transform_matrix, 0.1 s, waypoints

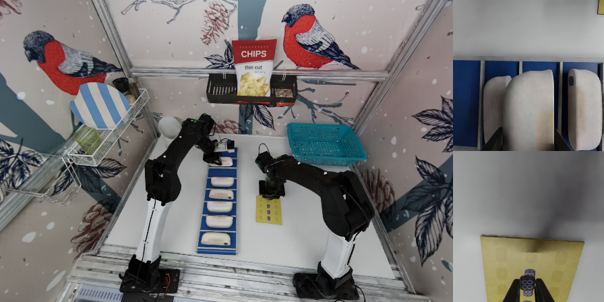R 313 -146 47, 4 0 -100, -4 -100 0, 12. L 467 78 122, 5 -44 -90, -100 -1 -5, 38. Camera -102 9 802, 68 4 -73, 3 -100 -3
right matrix: 0.998 -0.043 0.042 0.313 -0.043 -0.999 0.001 -0.146 0.042 -0.003 -0.999 0.047; gripper: 0.012
left matrix: -0.016 -0.998 0.052 0.467 -0.898 -0.009 -0.440 0.078 0.440 -0.054 -0.896 0.122; gripper: 0.038

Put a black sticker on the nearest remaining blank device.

right matrix: 0.958 0.145 0.247 0.311 0.146 -0.989 0.012 -0.134 0.246 0.025 -0.969 0.130; gripper: 0.006
left matrix: 0.152 -0.978 -0.140 0.429 -0.870 -0.065 -0.490 0.076 0.470 0.196 -0.861 0.119; gripper: 0.026
